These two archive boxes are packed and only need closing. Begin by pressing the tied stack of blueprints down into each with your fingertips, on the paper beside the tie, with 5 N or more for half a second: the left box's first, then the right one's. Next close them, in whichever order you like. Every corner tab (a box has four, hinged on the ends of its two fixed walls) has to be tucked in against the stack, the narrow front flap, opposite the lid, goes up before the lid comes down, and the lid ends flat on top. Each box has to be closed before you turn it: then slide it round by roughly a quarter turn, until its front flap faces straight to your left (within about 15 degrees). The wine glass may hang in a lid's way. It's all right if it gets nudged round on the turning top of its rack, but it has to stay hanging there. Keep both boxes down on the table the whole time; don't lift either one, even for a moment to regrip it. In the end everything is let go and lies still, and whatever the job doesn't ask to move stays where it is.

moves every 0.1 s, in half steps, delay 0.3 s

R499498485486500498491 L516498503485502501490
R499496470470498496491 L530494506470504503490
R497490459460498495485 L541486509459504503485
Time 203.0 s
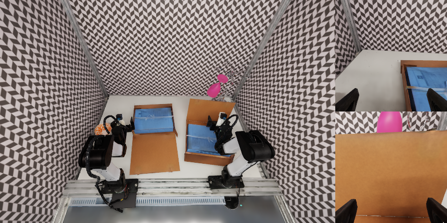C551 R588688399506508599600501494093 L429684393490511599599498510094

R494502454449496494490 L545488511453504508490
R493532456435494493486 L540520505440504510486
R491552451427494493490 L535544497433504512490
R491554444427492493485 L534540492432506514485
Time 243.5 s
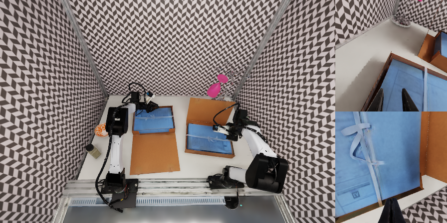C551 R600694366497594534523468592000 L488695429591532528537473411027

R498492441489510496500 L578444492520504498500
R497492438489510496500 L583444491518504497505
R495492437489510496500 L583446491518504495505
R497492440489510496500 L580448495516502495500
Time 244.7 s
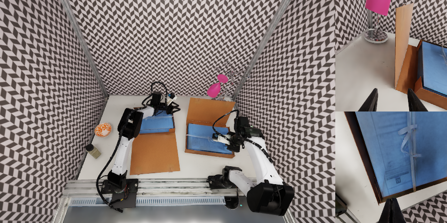C551 R594690346497597524527478594000 L526687419596524514519482404042

R505494472496506494500 L535482507507496498500
R506496475496506494500 L532480511507496498500
R507494477497506495500 L528478511507496498500
R507496479497506495500 L525480513507496498500
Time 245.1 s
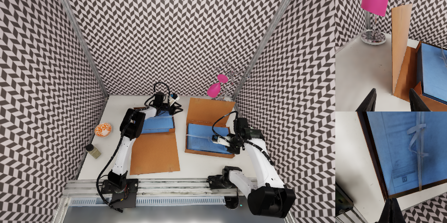C551 R594689342498598521527480594000 L531687419596523513518481403046

R507496479497504495500 L526482511507496498500
R508496482497504495500 L524484510507496498500
R509496484497504495500 L520484511507496498500
R509496486497504495500 L515484513507494498500
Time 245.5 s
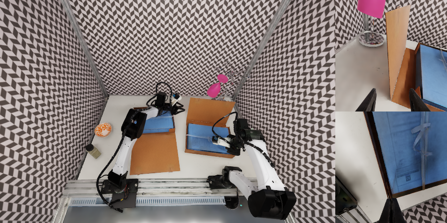C551 R593689341498598521527481594000 L534687418597522512517481403046

R510496489497504495500 L510482514507494498500
R509496490500504494500 L510482514509494499500
R509496490500504494500 L508482513508494501500
R509496492499504496500 L508484513508494501500
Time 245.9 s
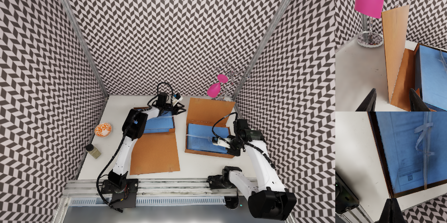C551 R593689339498598520527482594000 L536687418597522511516481403046

R506498496 L509486511506496500500
R503498497 L506490506
L503496503
hold
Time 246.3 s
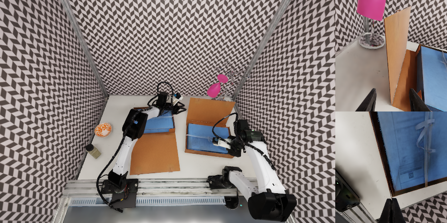C551 R594688338500598520528481594000 L536685419597521513517483403046

R501496504
R501496504
R501496504
R501496504
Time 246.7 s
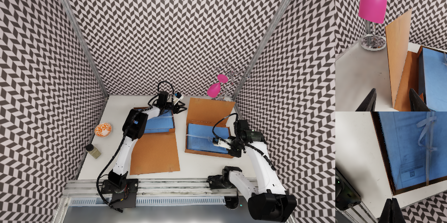C551 R594688338500598519528482594000 L537684420597521515518484403046

R499498504
R499498504
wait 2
L523506501
L547510505
L569516508498500499495
L577520504496498501495
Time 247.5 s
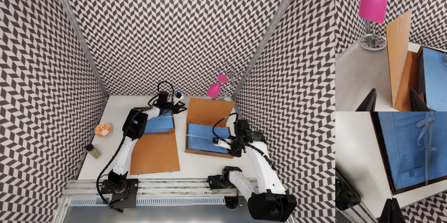C551 R594688338500598519528481594000 L537685420597521515518484403046

L551512481507502492486
L519504462518504483489
L495494452532506479487
L490476448541508478492
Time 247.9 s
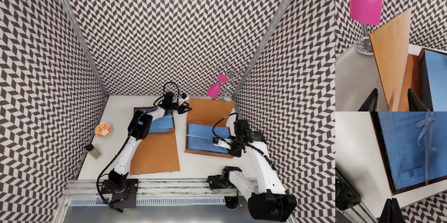C551 R594688338500598519528481594000 L548687420597520513516487402039

L491434451554510482495
L494408448564512490500
L495404437568514499500
L497406434569514502500
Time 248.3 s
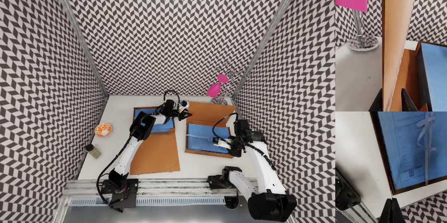C551 R594688338500598519529481594000 L548696413598515512513493401024

L495422433568514505500
L493442432564514510500
L489460437560514516500
L488470441556514521500
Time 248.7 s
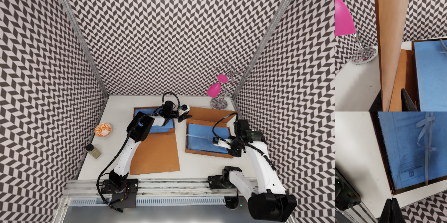C551 R594688338500598519529481594000 L547689405599513510507521402023

L487476443555514524500
L485482443553512526500
L485492438552514528500
L485502436549514529500
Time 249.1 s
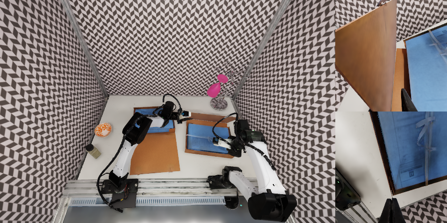C551 R594688338500598519529481594000 L547685397598517507497548412023

L484514434549514531505
L483522431547516530505
L482530433546516532505
L483532437546518532500
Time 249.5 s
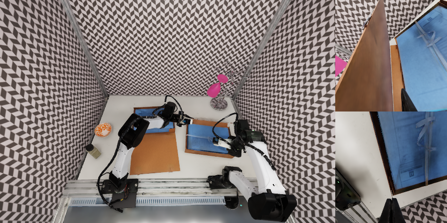C551 R594688338500598519529481594000 L547684389596526505486566426023

L481536443547518530500
L480538445546520526500
L479540449547522524500
L480538453548524522500
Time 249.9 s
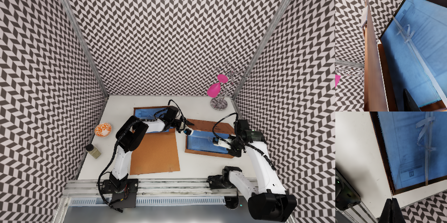C551 R594688338500598519529481594000 L547690379591541504467578447029

L461518472535516516500
L441500487522510509500
L447486495511504504500
L444486498
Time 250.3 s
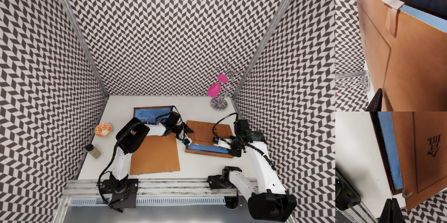C551 R594688338500598519529481594000 L546699371586551503453583470029

L447488495
L447490489
L449470488
L456444486
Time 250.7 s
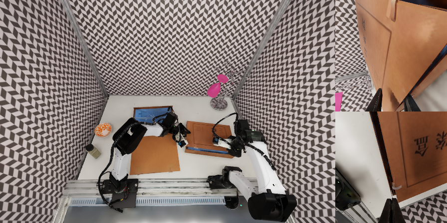C551 R594688338500598519529481594000 L541699371585552505450584478029

L468442483
L479456480
L485478480494504500500
L489488482494502500500
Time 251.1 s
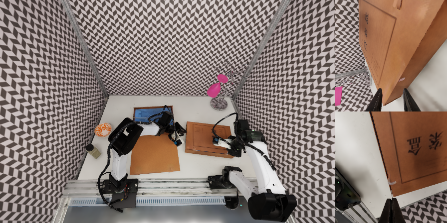C551 R594688338500598519529481594000 L534697373585553506449583479029

L490486484494502500500
L490484486
L492484487
L492486491
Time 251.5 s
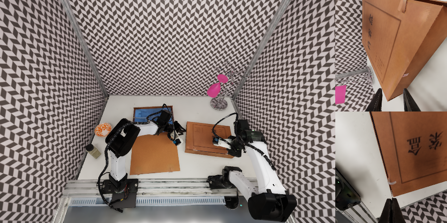C551 R594688338500598519529481594000 L533695372585553506449583479029

L496494494
L495504496
L497510497
L498508499
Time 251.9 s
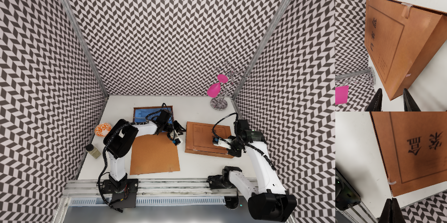C551 R594688338500598519529481594000 L532693371585552504450584479029

L500504500
hold
hold
R486502510500494500500 L487504500489490503500
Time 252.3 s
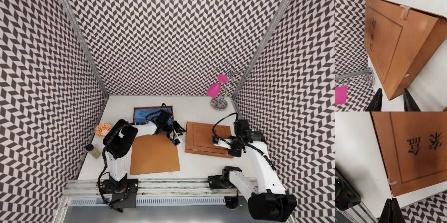C551 R594688338500598519529481594000 L531693370585553504449583478029

R472504520499486502500 L473506499477480507500
R461506529499482504500 L460506500467472510506
R461504536501484504500 L456500500463466511506
R460502539502486507500 L453500501462464513506
R457500541504488508500 L452506499460462514500
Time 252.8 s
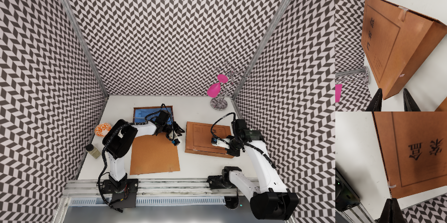C551 R591689339499598518524483596000 L529694369584554504449580469030

R457500541504490508500 L450510498460460514505
R455500540503490509500 L451512496460460514500
R455500540503492509500 L450512498461458515505
R453500541503492509500 L450510498461458515500
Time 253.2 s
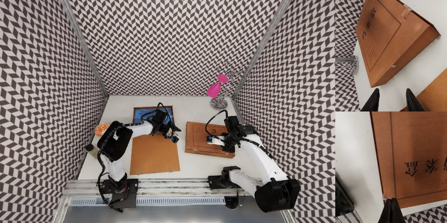C551 R585690344495599515515485598000 L523694370581559506453570447038

R453502541503494509500 L448510500463456515505
R453502539503496509500 L448510498464456513500
R453500539503496511500 L448510498464456513505
R451500539503496511500 L448512498464456513500
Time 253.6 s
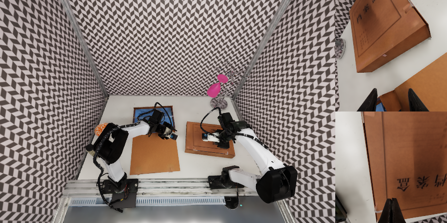C551 R579691350490598515511486599000 L516695369576565509461555426044

R451500539503498511500 L448512500466454514505
R451502539503498511500 L446512497467454512500
R451502539501498511500 L446512497468452513500
R451502539500498513500 L446510497468452513500
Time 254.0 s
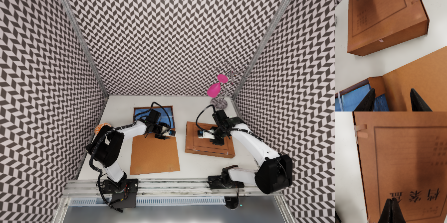C551 R572693355486598513509488599000 L508696369570570512476539411049

R449502540500498513500 L446510497470452513506
R450502538500500513500 L446510497471452512506
R448502538500500513500 L444510496471452512506
R448502536500500513500 L444510498473450512500
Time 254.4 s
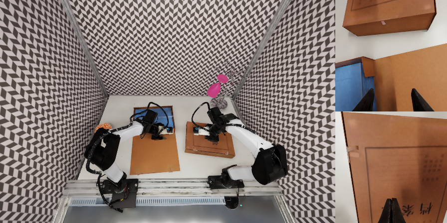C551 R565694361481597512508489599000 L501697368564576515496523403053

R448502536500500513500 L444510498473450510505
R448502536500500513500 L444512496475450511500
R448502538500500513500 L444510496475448511505
R448504538500502513500 L446510497477448511500
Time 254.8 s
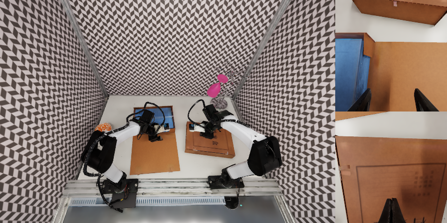C551 R559695365477597512508490599000 L494698368558580517516510402059

R448504536498502512500 L444510498477448511505
R448504536498502512500 L442510498480448510500
R448504536498502512500 L442510498480448510505
R448504536498502514500 L442510496480448510500
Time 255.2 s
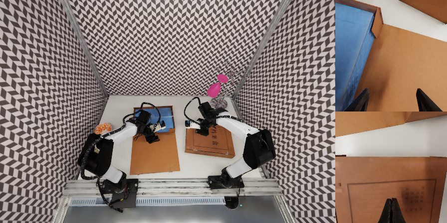C551 R551696371472595511509491599000 L485699367550584520542497409066

R447506533498500514500 L444508498482446511505
R447506533498500514500 L442510498482446509500
R445506533498500512500 L442510496484446510505
R447504533496502511500 L442508498486446510500
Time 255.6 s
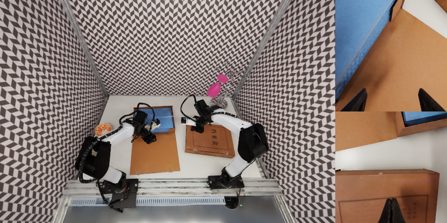C551 R545697377467594510511493599000 L477700366542588523564489424072

R446504535496502513500 L442508498486446510505
R447506533496502513500 L442508498488444511500
R448512531496502513500 L440512497489444509505
R446516529496502513500 L442512496489444509500
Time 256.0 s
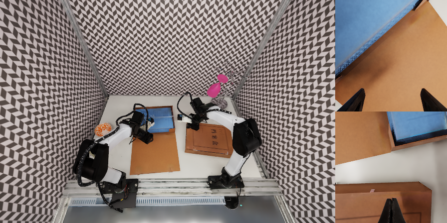C551 R539698381463593509512495599000 L471701365535590525579485441077

R448524523496502513500 L442516498491444510505
R451532520496502513500 L444520498492444510500
R456542511496500511500 L444530498494444511505
R461546508498500512500 L445534501497444510500
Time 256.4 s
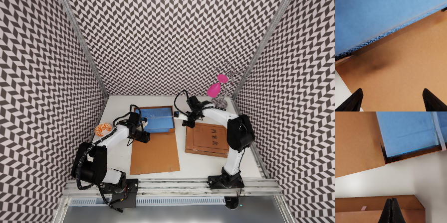C551 R531699387458590508514498599000 L462703364526593527594483469083

R465550503498500512500 L447536508501444511505
R472554497497500510500 L451534514503448509500
R477548494496500507500 L461524517505458510500
R483534494496500505500 L473524518506472508500
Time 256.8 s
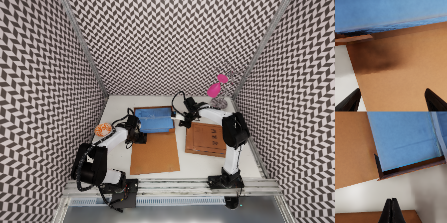C551 R526704389454589507515500599000 L456707361518595526598483493088

R487522494 L480526517506484508500
R490516492 L485524514503492509500
R493518489 L486524512503496509500
R496518488 L487520515503498509500
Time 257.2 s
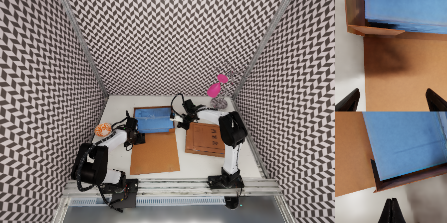C551 R523709390451587507516501599000 L452712361511595529598484515091

R496518486 L486518510503498509500
R496516488 L486520510503498509500
R496512492 L487520508503498509500
R499506497 L487522508501500509500
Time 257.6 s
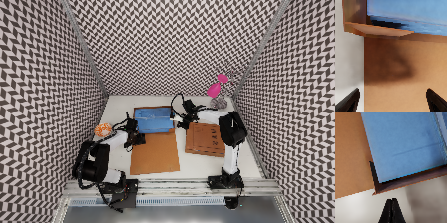C551 R523709390450587508516501599000 L451714362511595529597484517091

L487522508501500509500
L488516511501500509500
L489512509503500509500
L487512506501500509500
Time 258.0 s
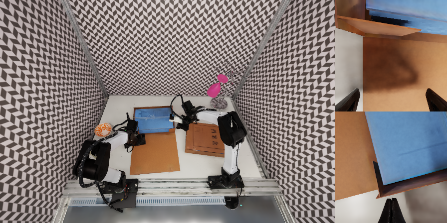C551 R522711389450587506515502599000 L451717361510595530597484517091

L488512504501500509500
L488512504499500508500
L489512503499500510500
L489512501499500508500
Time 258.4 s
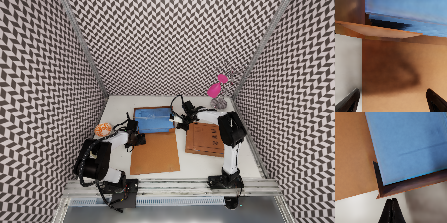C551 R522711389450587506515502599000 L451717362510595531597484517091

L490510499498500508500
L490510499498500508500
L490510497498500508500
L493510496496500505500
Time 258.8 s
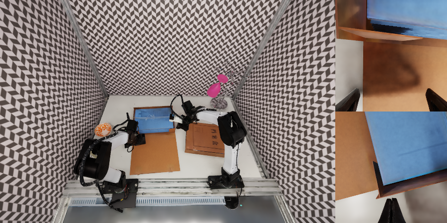C551 R522711389450587506515502599000 L451717363509594532597484518091

L494510494
L496510492
L496508492
L497508491
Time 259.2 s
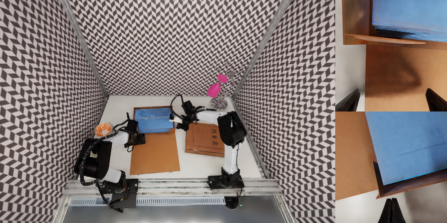C551 R522711389450587506515502599000 L450717364508594532597486518091

L499508491
L499508491
L499508491
L497508491
R489500503 L506504496
R475500505 L516500501
R475500505 L519500500496502501481
R477496505 L519498500496500499481
R485490508 L521494501497500495481
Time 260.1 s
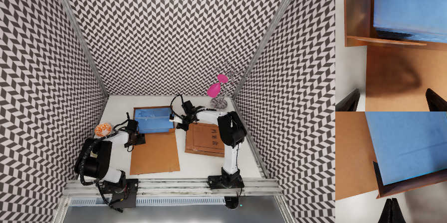C551 R522711388450587506515502599000 L450717364506594532598487518091

R488488511 L523490499498502493491
R490488511 L525484500499502491489
R490488511 L529476501499504489493
R491490510 L528468503500504487490
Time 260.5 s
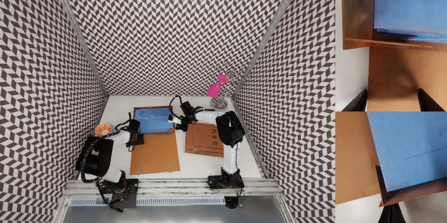C551 R521713388451587504515504599000 L449718364502595531598492519070

R489492509 L530460506501504485493
R487492506 L529452509502504486491
R488494504504498506500 L530444512505504485494
R486492504504498506500 L531440514507504485493
